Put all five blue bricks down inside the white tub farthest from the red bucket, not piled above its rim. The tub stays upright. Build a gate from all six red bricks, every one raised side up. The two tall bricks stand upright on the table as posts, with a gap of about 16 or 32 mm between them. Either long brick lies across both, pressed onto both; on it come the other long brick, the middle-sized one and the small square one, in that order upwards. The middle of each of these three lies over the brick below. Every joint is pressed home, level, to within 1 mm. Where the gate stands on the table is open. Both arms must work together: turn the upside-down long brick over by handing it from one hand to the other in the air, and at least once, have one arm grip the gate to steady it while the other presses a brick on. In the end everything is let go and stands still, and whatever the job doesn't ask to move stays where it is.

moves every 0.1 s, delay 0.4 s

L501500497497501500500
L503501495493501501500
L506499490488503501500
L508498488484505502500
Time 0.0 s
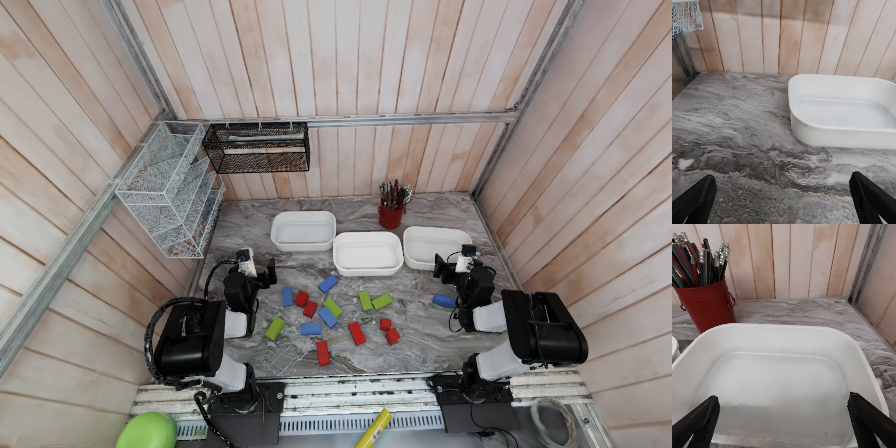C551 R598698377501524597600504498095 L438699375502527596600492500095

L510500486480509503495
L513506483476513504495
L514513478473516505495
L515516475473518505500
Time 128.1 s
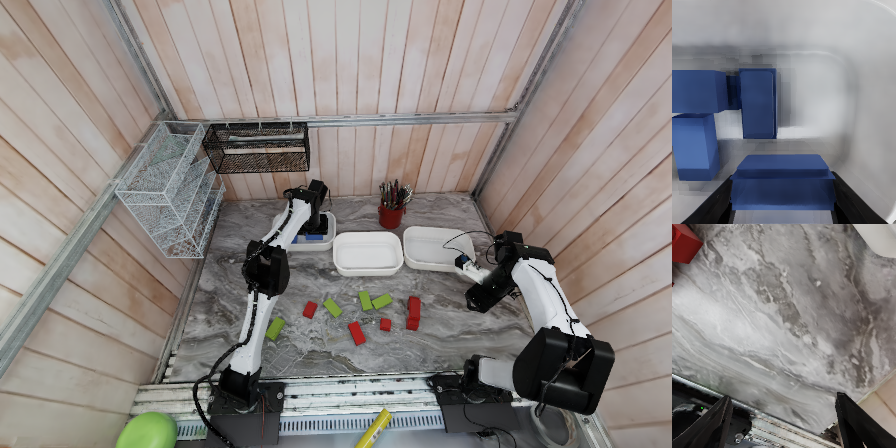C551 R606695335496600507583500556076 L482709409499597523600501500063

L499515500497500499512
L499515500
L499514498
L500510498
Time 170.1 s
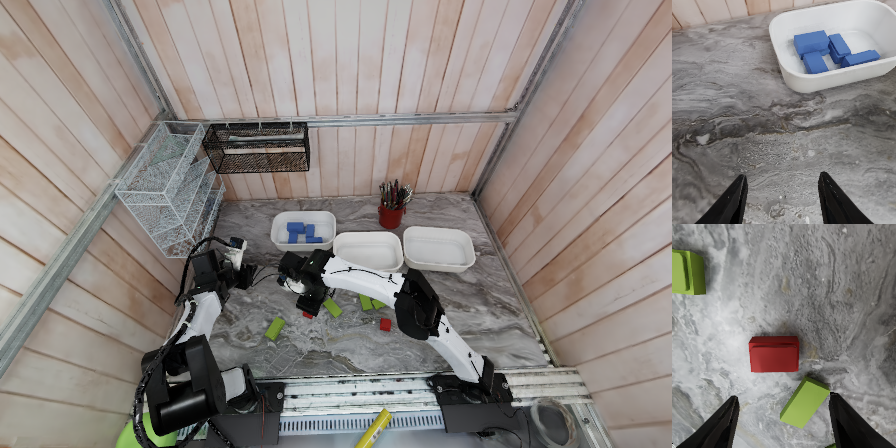C551 R484709341487599507538499593066 L432695367520564574597500474051

hold
hold
hold
R499506501
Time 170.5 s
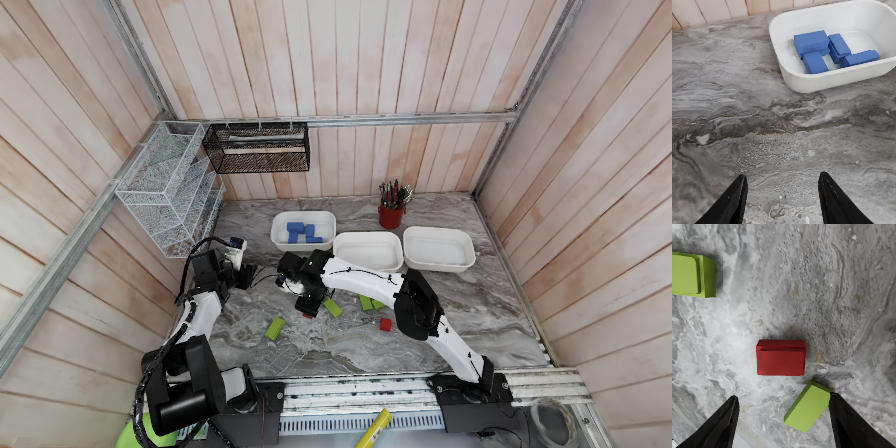C551 R483709340485599506536500593066 L432695367520564574597500474051

R497512501
R496519501
R497523500
R499521499
R501521498
R501518498
R502516498
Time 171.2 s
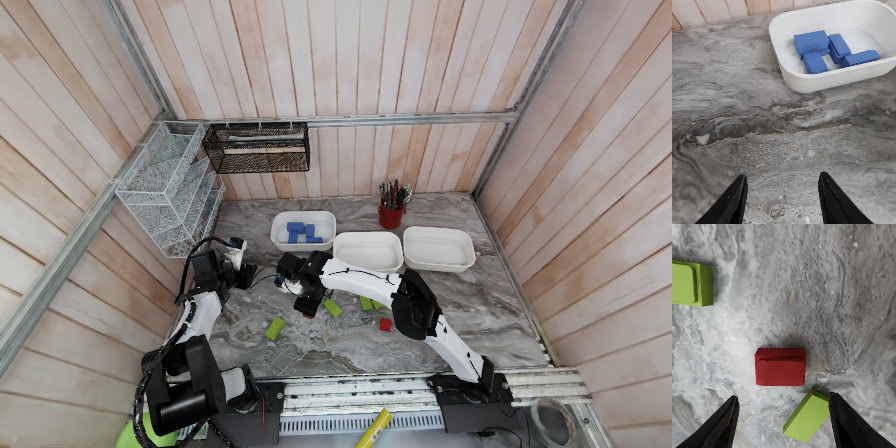C551 R481711341484599506536500593066 L432695367520564574597500474051

R502515498
R503515497
R503515497
R504514496499501497500
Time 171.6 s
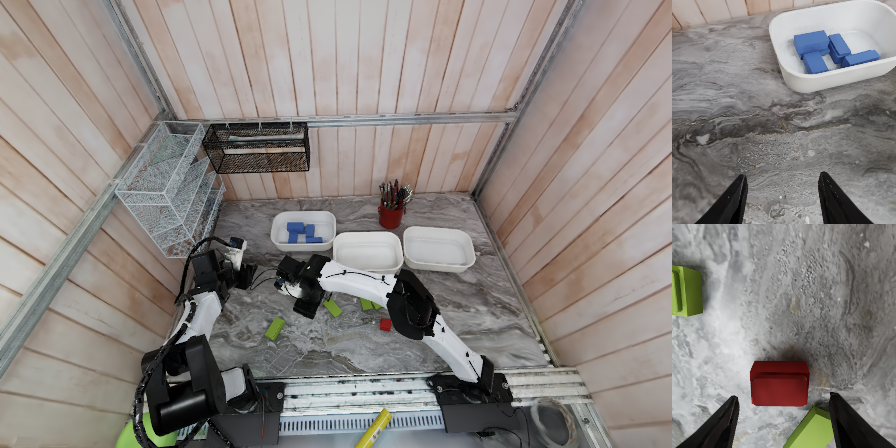C551 R480716341484598506536500593066 L432695367520564574597500474051

R504513497499501497500
R505511496
R504508497
R504506497
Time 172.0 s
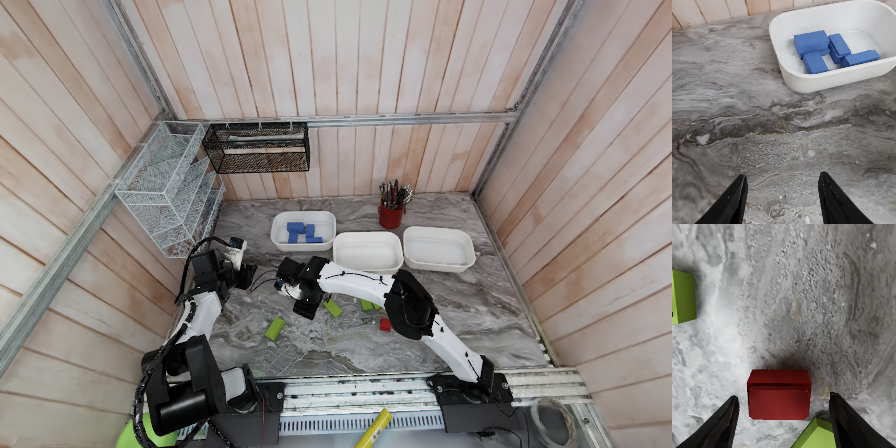C551 R480718342483598507536500593066 L432695367520564574597500474051

R504506496
R504506496
R505506496500501498489
R505506497500501498489
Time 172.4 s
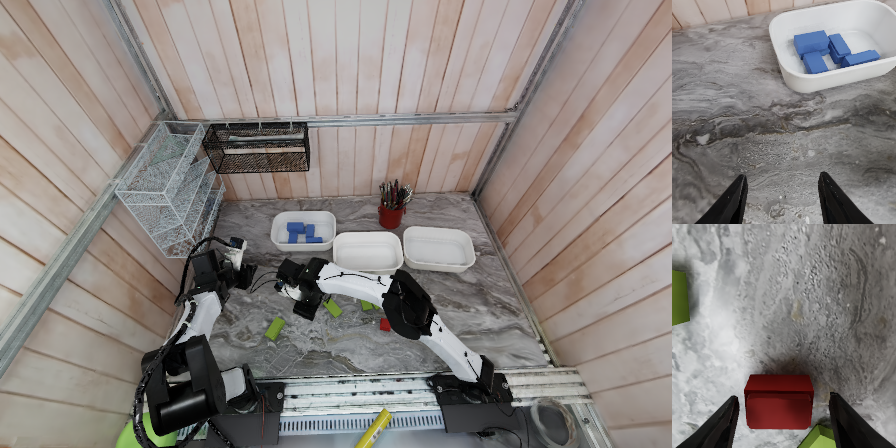C551 R480720342484598506536500593066 L432695367520564574597500474051

R504504498500501498494
R501498501
R500497502
R500497502
R500497502501501500460
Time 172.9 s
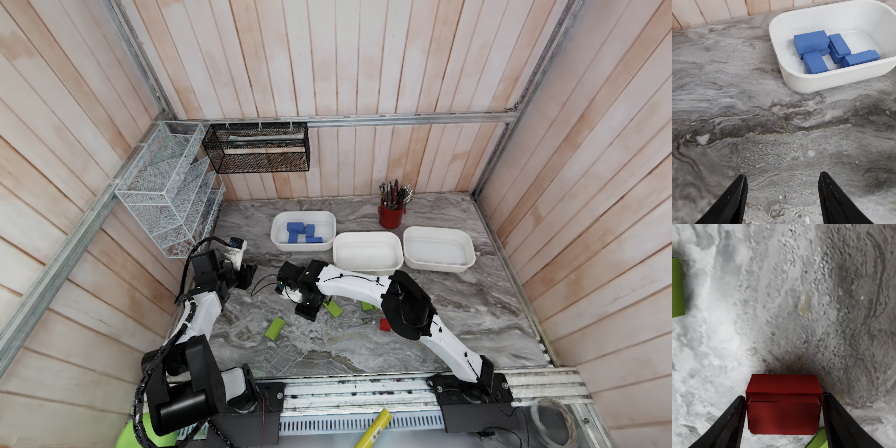C551 R481722340486599505536500593056 L432695367520564574597500474051

R500498501501501500460
R500498501500500501460
R500498501500500501460
R499498500500500501460
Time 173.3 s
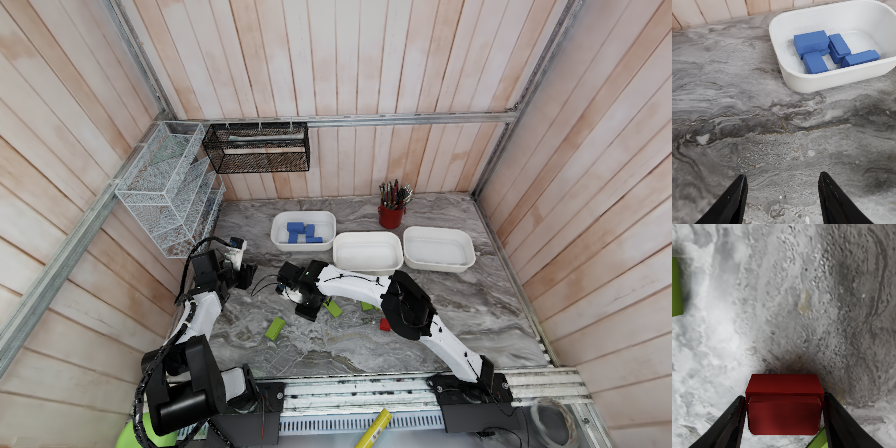C551 R481722340486599505536500593051 L432695367520564574597500474051

R499497500
R499496500
R499496500
R499496500
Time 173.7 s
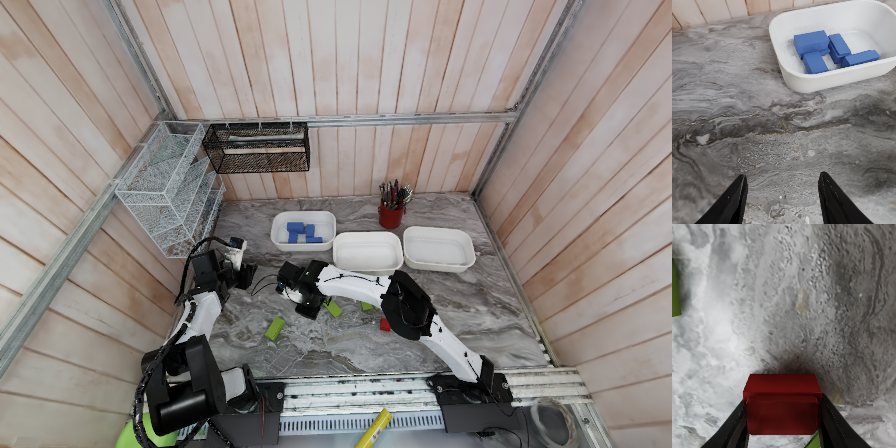C551 R481722340486599506537500593047 L432695367520564574597500474051

R500496500
R500496501
R500496501
R500496501
R500496501
R500496501
R500496501
R500496501
R500496501
R500496501
R500497500
R500498500
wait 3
R500496500
R500491500
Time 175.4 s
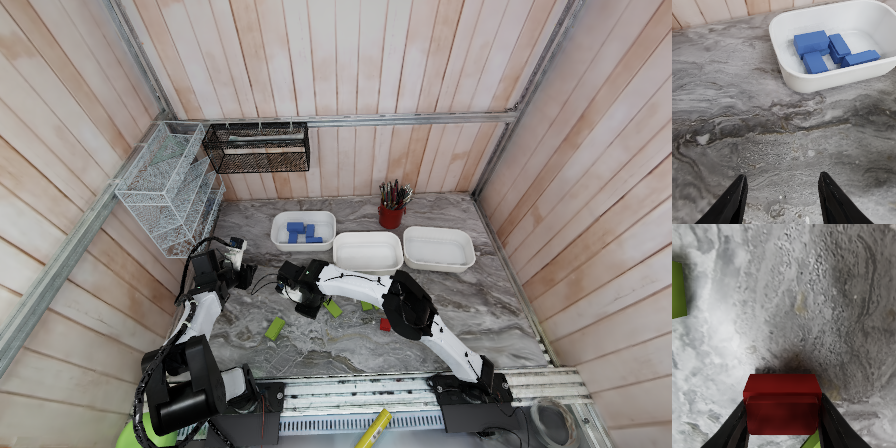C551 R481721340485599506537500593047 L432695367520564574597500474051

R500478500
R498466501
R511458500500498500490
R526455498
R540464495499497499490
R547475495499496498490
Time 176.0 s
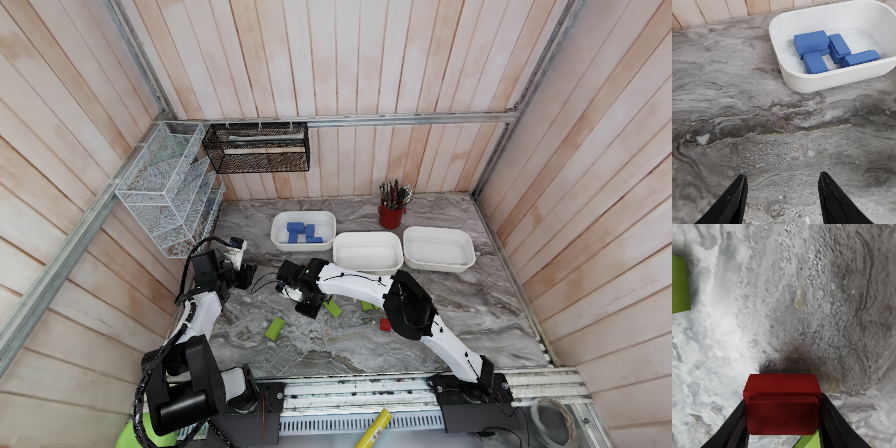C551 R481718340486599506537500593047 L432695367520564574597500474052

R548486497499496498490
R530497499499496498490
R526499499499496499490
R528499498499495500490
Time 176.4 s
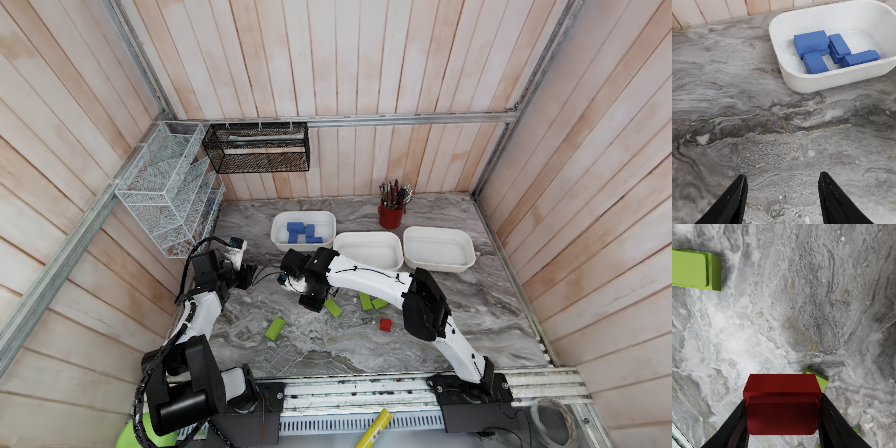C551 R488704339484598507536499593047 L432695367520564574597500474052

R539497497499495500490
R529495499499496501490
R526493501500496503490
R527496499499495502490
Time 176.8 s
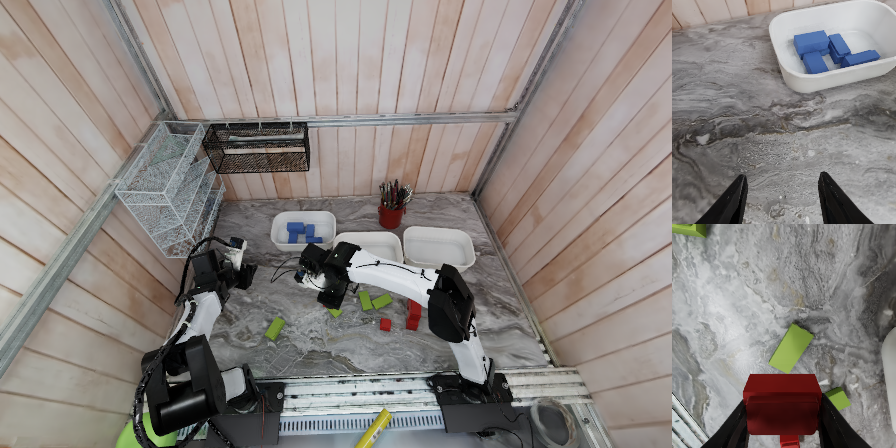C551 R500700339487599506534499594047 L432695367520564574597500474052

R538499495498495500490
R528498498499496500490
R528497497499495501490
R530498496498495500490
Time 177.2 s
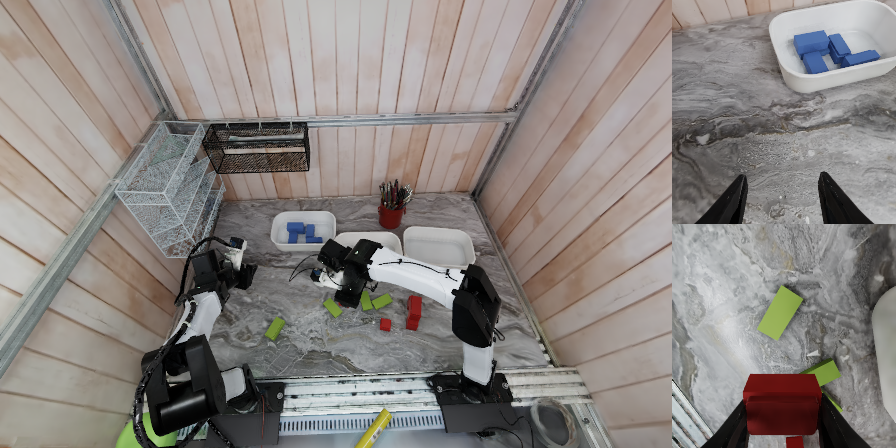C551 R512697338486599506533498595047 L432695367520564574597500474052

R540499495497495499490
R530499497498496500490
R530499495498495500490
R533500493497494499490
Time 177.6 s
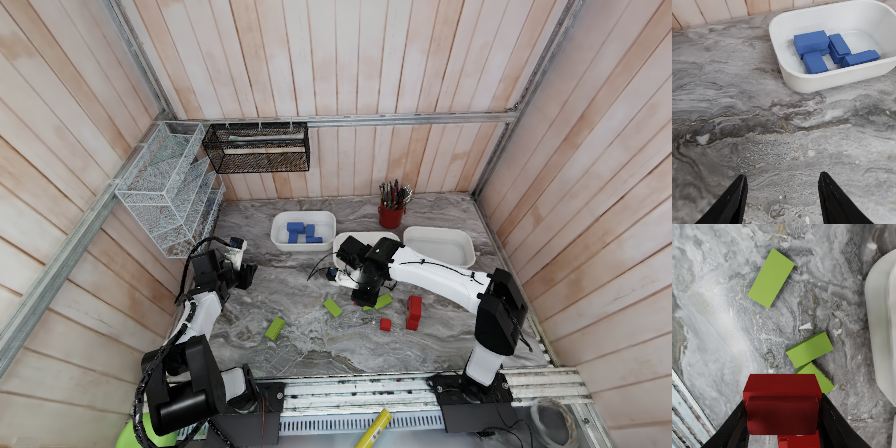C551 R523694338486599507531498595047 L432695367520564574597500474052

R540500492496494499490
R530500495497495499490
R530502493497494499490
R533506492496493499490
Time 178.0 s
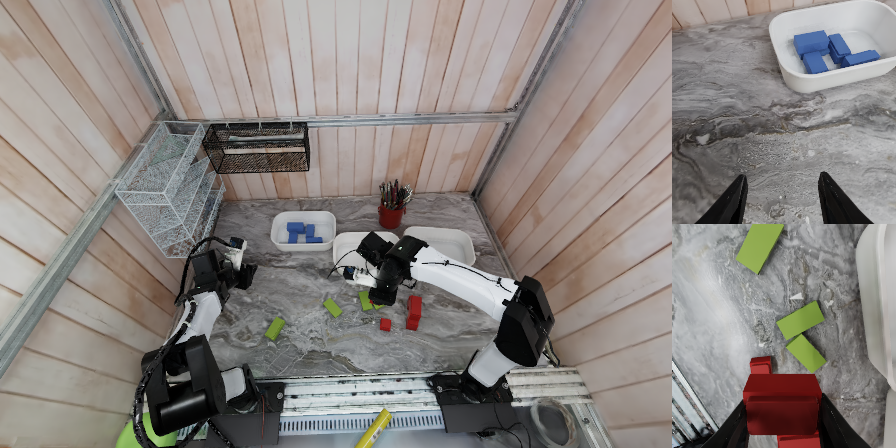C551 R534692338485599507530497595047 L432695367520564574597500474052

R535507492496494499490
R535508495496494500490
R528510495496493500490
R522513494496493500490
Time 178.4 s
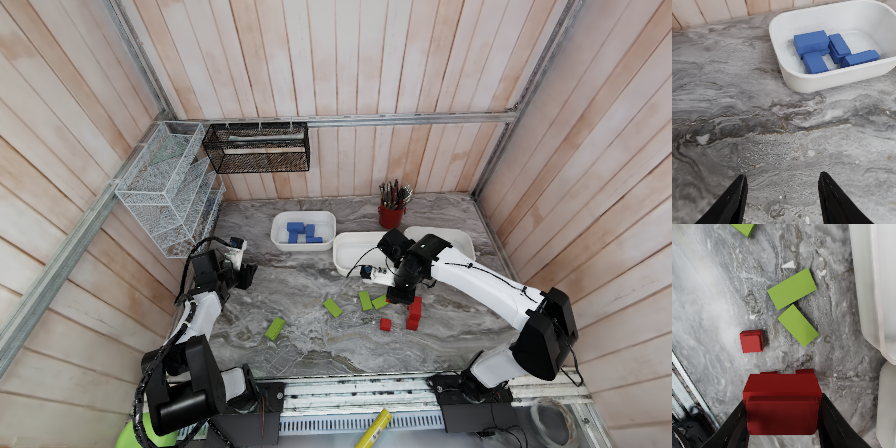C551 R545690338485599508528497596047 L432695367520564574597500474052

R515516495496494500490
R509517496496494501490
R505516498497495501490
R501515500497496501490
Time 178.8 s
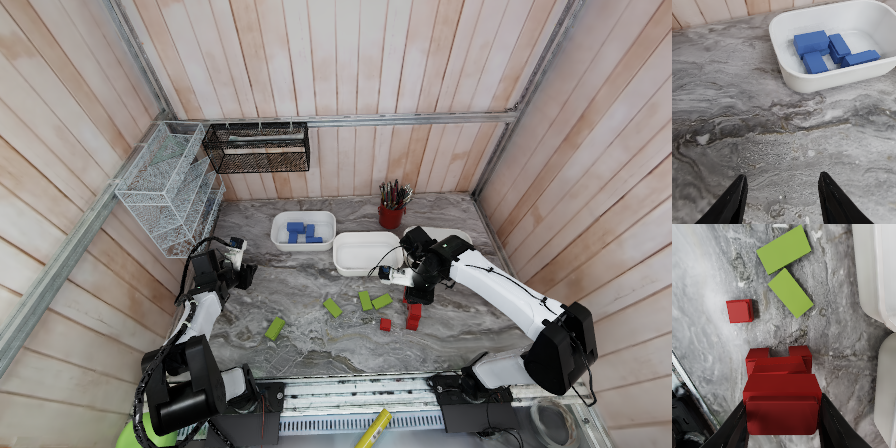C551 R557691338486599507527497596047 L432695367520564574597500474052

R499514500498497502490
R499513501498498502490
R499514500498498502490
R499513500498498501490
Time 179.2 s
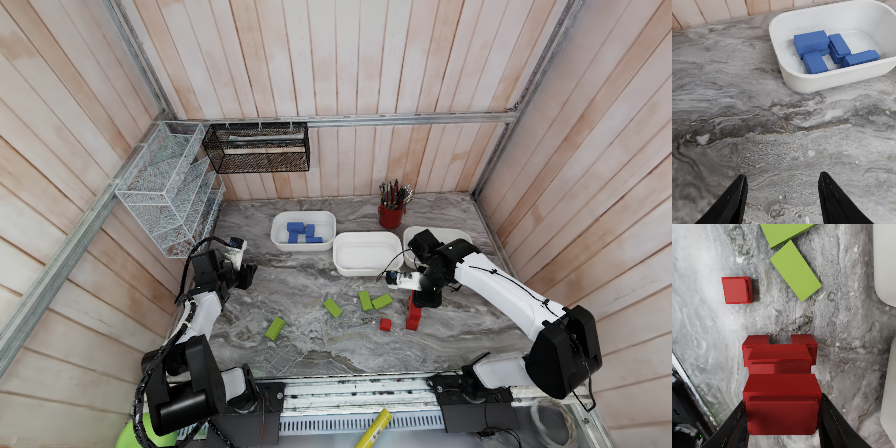C551 R562695337487599505524498597047 L432695367520564574597500474052

R498512500497498501490
R498510500497499501490
R498509500497499501490
R499509499497499501490
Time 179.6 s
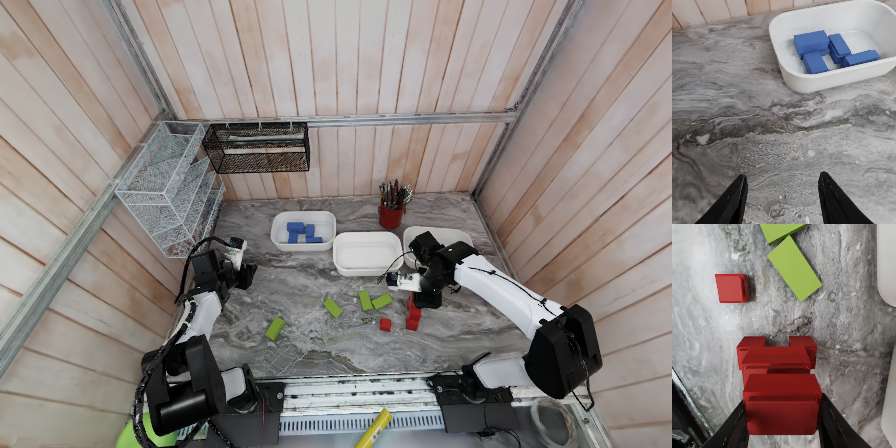C551 R563697337487599505523498597047 L432695367520564574597500474052

R499509498496499501490
R499508498496499501490
R498507497496499501490
R498507497496499501490
